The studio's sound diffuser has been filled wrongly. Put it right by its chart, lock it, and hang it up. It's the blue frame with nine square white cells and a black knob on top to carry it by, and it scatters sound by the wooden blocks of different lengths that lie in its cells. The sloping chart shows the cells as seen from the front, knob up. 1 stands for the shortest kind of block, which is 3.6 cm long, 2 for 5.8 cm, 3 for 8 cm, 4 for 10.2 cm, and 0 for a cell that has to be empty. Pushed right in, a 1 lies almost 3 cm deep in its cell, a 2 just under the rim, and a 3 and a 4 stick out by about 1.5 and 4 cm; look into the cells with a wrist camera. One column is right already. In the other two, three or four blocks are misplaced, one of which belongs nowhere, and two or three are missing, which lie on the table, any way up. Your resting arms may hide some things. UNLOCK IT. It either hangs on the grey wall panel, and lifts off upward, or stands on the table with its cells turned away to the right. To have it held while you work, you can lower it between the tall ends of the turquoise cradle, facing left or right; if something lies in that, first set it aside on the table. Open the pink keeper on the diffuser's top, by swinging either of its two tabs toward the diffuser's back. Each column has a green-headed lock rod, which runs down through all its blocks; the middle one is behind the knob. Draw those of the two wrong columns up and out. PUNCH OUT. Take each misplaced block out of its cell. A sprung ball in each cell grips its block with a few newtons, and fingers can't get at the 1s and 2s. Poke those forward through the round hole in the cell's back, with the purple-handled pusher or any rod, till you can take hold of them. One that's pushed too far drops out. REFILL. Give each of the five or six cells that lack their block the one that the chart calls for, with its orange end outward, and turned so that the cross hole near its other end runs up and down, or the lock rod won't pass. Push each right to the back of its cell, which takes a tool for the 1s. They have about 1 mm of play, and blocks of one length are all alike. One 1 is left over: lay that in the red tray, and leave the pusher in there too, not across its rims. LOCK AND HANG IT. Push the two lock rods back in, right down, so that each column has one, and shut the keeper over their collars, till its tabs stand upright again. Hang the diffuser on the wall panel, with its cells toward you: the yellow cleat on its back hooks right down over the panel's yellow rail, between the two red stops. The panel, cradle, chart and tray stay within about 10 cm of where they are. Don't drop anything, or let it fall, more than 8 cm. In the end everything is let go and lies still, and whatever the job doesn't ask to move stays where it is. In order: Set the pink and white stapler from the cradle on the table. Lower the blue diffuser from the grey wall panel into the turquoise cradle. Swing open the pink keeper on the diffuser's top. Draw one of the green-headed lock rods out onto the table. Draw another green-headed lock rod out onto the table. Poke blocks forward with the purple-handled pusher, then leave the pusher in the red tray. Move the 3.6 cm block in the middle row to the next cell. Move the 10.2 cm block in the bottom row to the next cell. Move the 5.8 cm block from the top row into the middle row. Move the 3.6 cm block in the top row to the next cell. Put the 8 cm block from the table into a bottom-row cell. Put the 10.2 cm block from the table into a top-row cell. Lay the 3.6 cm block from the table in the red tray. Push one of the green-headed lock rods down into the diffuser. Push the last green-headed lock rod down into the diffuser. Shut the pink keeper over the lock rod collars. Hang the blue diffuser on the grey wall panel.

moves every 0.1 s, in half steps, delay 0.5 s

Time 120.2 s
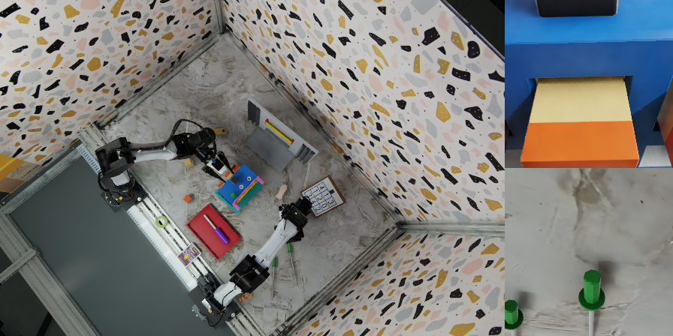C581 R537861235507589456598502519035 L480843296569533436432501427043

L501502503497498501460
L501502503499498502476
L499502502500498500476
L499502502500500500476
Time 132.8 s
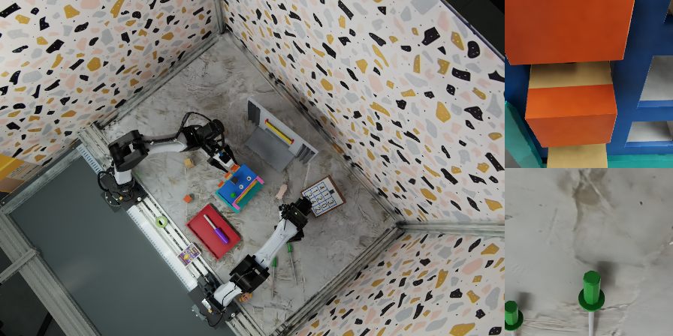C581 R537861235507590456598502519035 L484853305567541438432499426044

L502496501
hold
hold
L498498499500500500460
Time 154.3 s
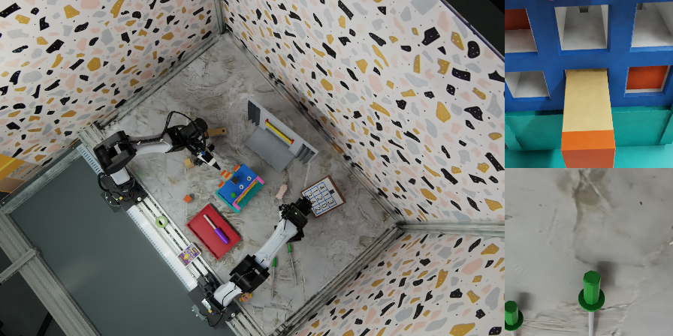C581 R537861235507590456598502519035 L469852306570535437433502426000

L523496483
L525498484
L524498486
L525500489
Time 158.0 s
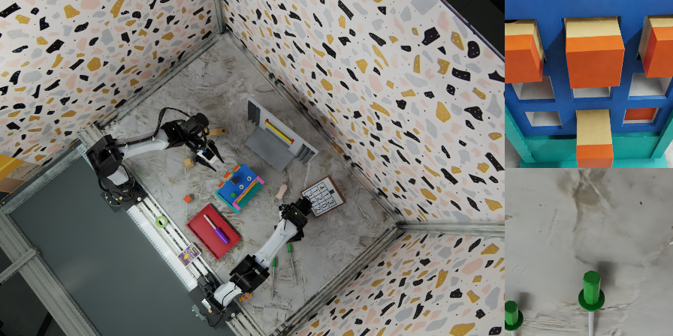C581 R537861235507590456598502519035 L472836305567541438432502427040

L491466499
L492466502
L492466502
L492466502
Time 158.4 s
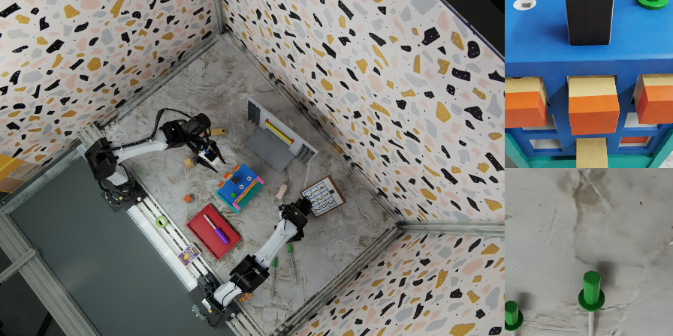C581 R537861235507590456598502519035 L473832304566543439432499426040

L492466502
L492470502
L496480500
L496492500
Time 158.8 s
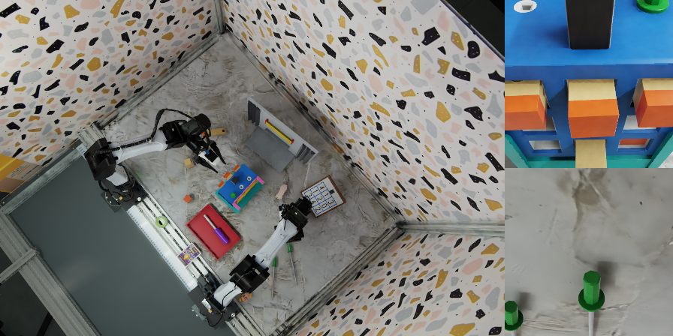C581 R537861235507590456598502519035 L473831304566543439433499426040

hold
hold
hold
hold
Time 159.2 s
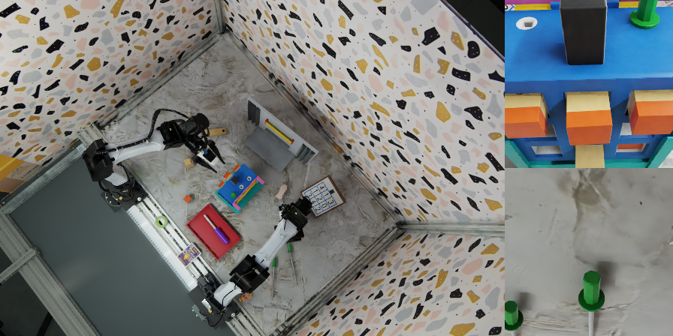C581 R537861235507590456598502519035 L472827303567543440433501426040

hold
hold
hold
hold
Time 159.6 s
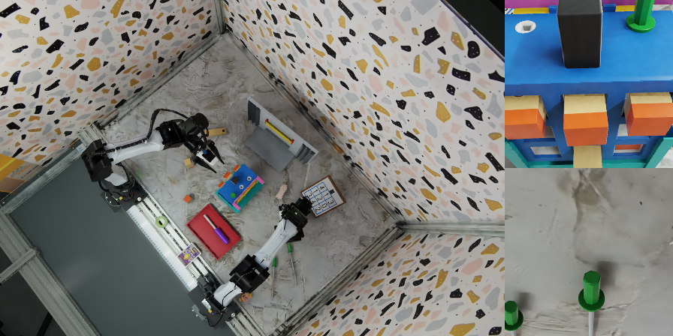C581 R537861235507590456598502519035 L472827303567543439433501426040

L514504496
L524508491501498498500
L535516479
L545526470
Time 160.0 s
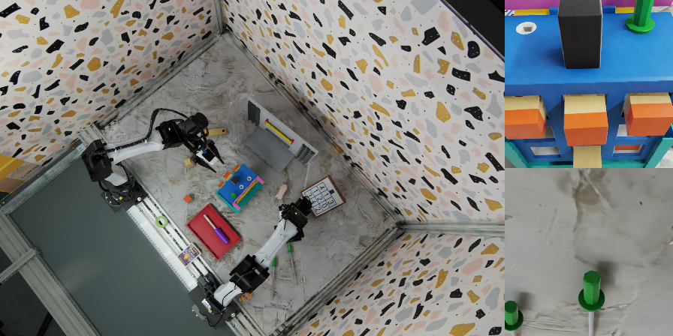C581 R537861235507590456598502519035 L472827303567542439433500426040

L540538470498498503500
L534544478498496508500
L524546486498494508500
L521542487499494509500
L514540487499496509500
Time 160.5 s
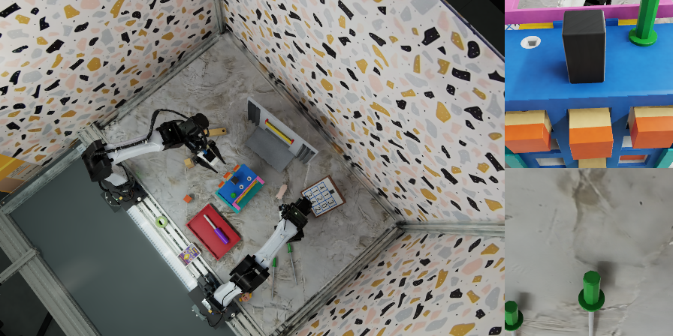C581 R537861235507590456598502519035 L475825301568540438432504427040

L513538489501496510500
L508536493501496510500
L506534497501496510500
L505532499499496509500
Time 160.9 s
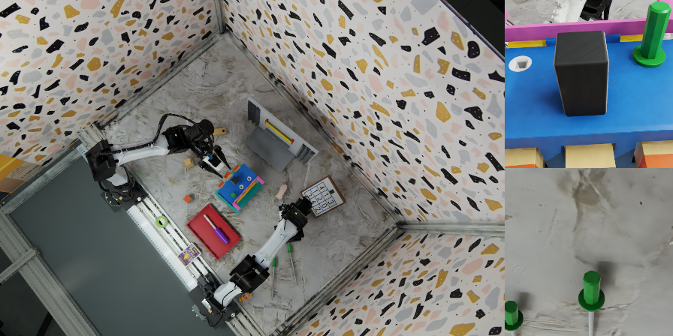C581 R537861235507590456598502519035 L479827298568539437431503427040

L505532499500496507500
L505530499500496507500
L505530499500496507500
L504528498499496509500
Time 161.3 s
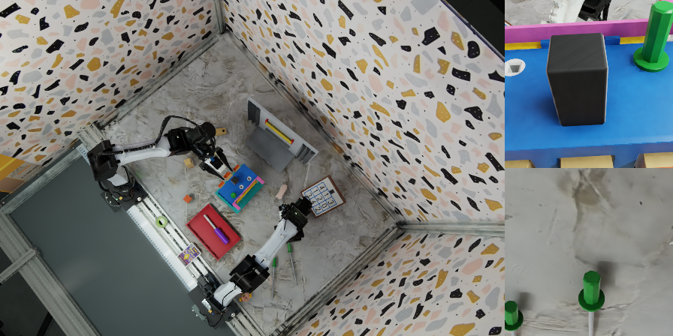C581 R537861235507590456598502519035 L480828297567539437431502428040

L501522498500496507500
L500510500
hold
hold
L498498499501500498460
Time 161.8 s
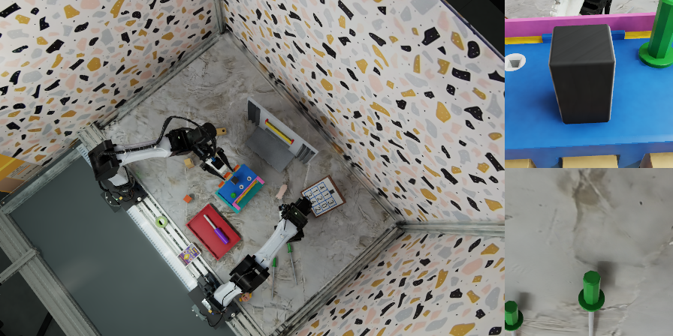C581 R537861235507590456598502519035 L480831296567541438432501427040

L498498499501502498460
L498498499501502498476
L498498499500502500476
L498498499500500500476
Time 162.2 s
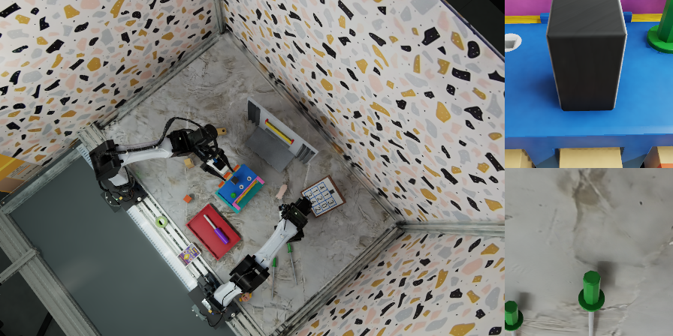C581 R537861235507590456598502519035 L480833297567542439433500426040

hold
hold
hold
hold
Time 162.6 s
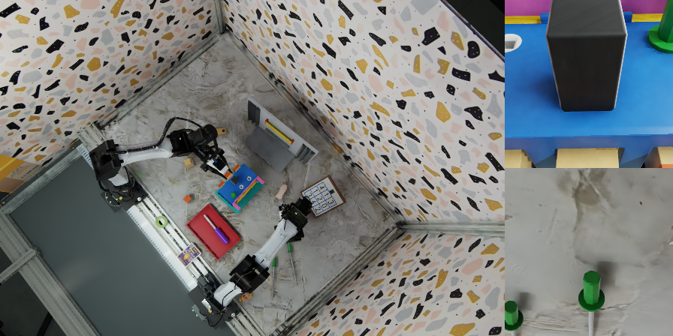C581 R537861235507590456598502519035 L480833296567542439433500426025

L490498506
L481500512500502500490
L470500520
L460502526
L453502530499504502490
L451504529
L442504536
L431504544
L436506544501504498490
L444504537501506494490
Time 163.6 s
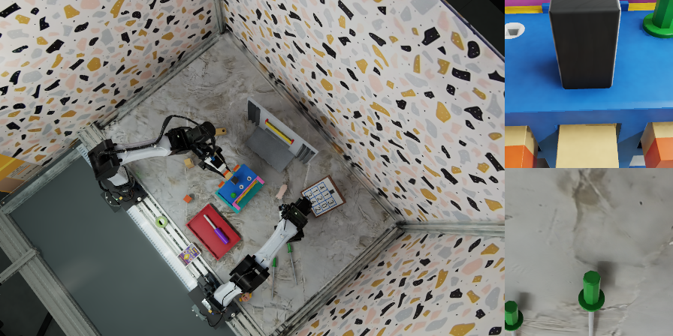C581 R537861235507590456598502519035 L477833300567542439432500426025

L466518520501510491490
L482532508500510493490
L501540494496508495490
L513544485494506499490
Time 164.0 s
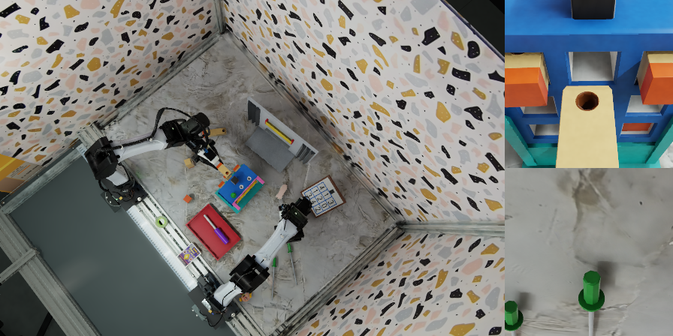C581 R537861235507590456598502519035 L469835309567544440434499425025

L527526476493504496490
L538508466493504496490
L536498470495502497490
L529498477
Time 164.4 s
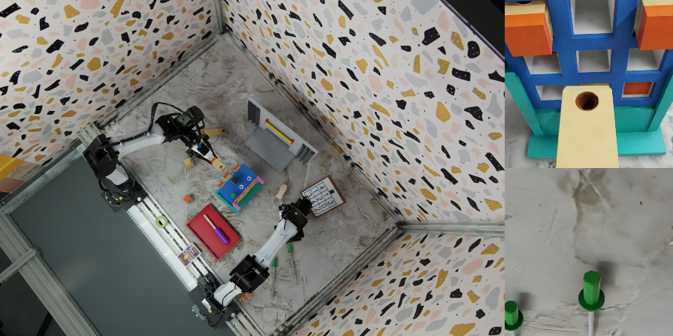C581 R537861235507590456598502519035 L465839311566545440432502427025

L521504487
L517506491
L514508492496500502490
L513508494
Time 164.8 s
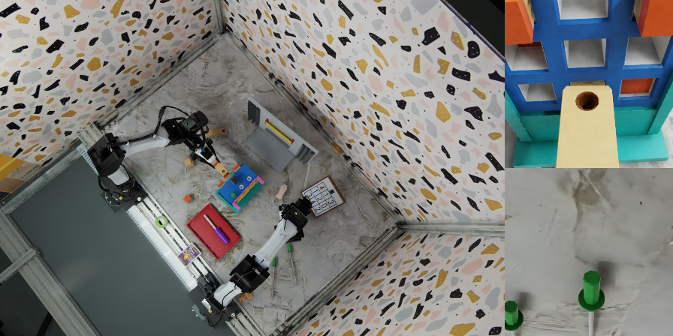C581 R537861235507590456598502519035 L469842306565543437430502429025

L508508498
L507504500
L506502501
L506502501
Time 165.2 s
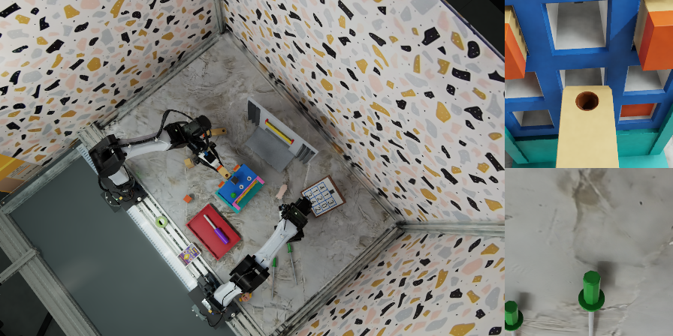C581 R537861235507590456598502519035 L471842304565542437430502429025

L506502501
L506502501
L506502501
L503500502
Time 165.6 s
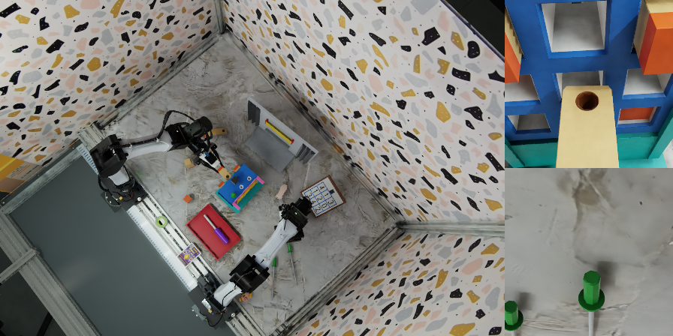C581 R537861235507590456598502519035 L472843304565542437430501429025

L503498502
L503496502
L503496502
L503496502
L502496501
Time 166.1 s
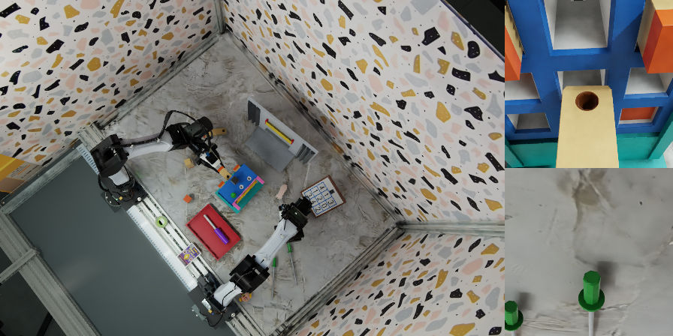C581 R537861235507590456598502519035 L472844304565543437430500429025

L502496501
hold
hold
hold
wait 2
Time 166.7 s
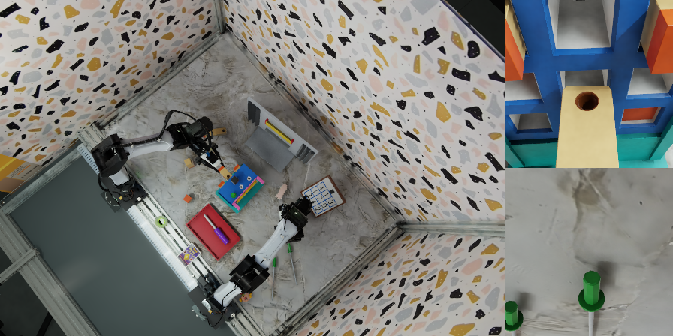C581 R537861235507590456598502519035 L473843304565542437430500428025

L502498501
L503498499501496498490
hold
L501500498499494497490
L498502496500494500490
L495504493500492500490
L494502490
L495500488
L495496493
L494494494
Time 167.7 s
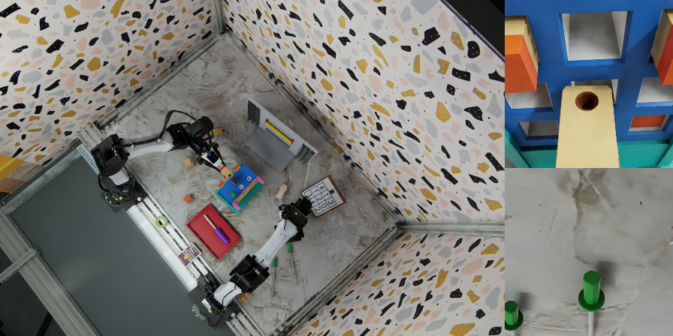C581 R537861235507590456598502519035 L474843304567541438431501427025

L494494499
L494496499
L494496499
L494494499
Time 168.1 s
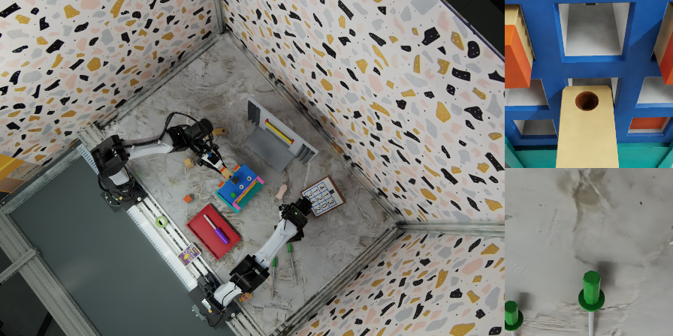C581 R537861235507590456598502519035 L474844303567541438433500426025

L494494499
L495498497
L497502498
L497506498
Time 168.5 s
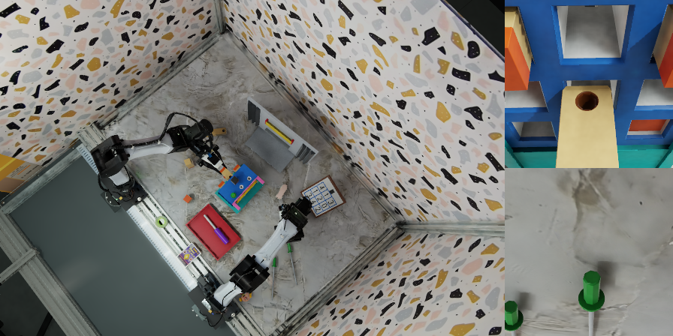C581 R537861235507590456598502519035 L474844303567541439433500426025

hold
hold
L504502498
L507500495
